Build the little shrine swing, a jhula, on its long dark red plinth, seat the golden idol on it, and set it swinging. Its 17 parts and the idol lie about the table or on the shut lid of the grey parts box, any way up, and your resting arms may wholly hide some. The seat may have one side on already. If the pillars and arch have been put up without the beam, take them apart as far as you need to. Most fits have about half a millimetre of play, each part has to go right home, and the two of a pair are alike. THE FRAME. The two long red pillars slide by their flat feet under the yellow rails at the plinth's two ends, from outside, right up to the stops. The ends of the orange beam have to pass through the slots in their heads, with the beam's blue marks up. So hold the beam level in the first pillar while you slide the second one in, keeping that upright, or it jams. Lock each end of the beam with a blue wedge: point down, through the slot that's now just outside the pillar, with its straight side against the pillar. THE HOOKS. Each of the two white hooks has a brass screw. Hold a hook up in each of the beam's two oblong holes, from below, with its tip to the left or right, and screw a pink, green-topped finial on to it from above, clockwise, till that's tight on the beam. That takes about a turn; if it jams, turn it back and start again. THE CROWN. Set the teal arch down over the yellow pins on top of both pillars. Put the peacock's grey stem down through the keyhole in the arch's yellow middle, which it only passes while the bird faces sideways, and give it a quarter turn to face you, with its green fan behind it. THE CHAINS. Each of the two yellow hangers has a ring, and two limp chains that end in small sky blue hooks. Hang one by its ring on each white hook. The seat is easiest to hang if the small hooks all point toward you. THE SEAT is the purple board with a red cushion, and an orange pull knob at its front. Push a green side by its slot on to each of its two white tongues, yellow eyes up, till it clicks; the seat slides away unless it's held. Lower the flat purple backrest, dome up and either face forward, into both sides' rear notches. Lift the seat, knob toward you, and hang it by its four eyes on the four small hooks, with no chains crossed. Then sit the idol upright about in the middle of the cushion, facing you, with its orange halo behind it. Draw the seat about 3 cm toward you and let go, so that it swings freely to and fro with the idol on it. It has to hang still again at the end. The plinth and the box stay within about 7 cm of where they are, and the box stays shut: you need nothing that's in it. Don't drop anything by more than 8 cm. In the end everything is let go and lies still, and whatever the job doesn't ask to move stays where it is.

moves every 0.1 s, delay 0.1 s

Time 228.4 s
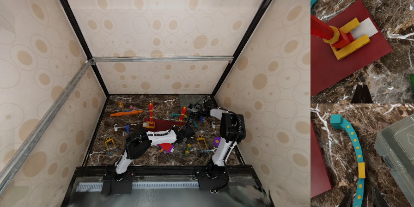C551 R578711389448576538553494585025 L542706342514582556579526444000

L458497512514467497500
L468503513506460484500
L474506511503457475500
L476506510502455472500
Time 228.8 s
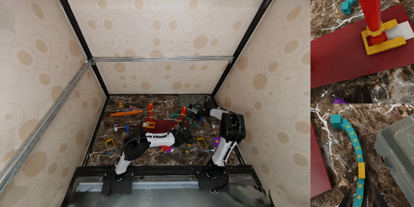C551 R578711389448576538553494585025 L534708345504577564595516474000

L472508510501454472500
L470508509502454472500
L465516510505456478500
L460523511508457485500
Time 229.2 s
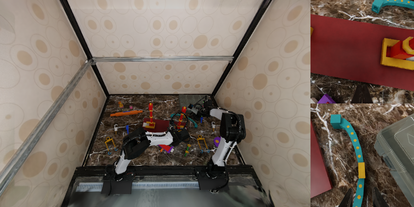C551 R578711389448576538553494585025 L529711348499576565599492511000

L454514525517463499500
L448507537524467513500
L443506543529473527500
L442500545532478535500
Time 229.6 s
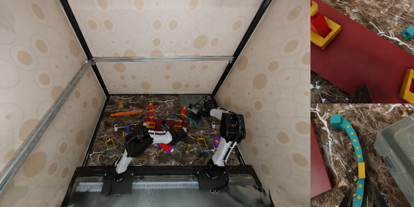C551 R578711389448576538553494585025 L516715360473560575590487543000

L452491539529484531500
L462483533525488525500
L470488519516493517500
L476499508508497513500
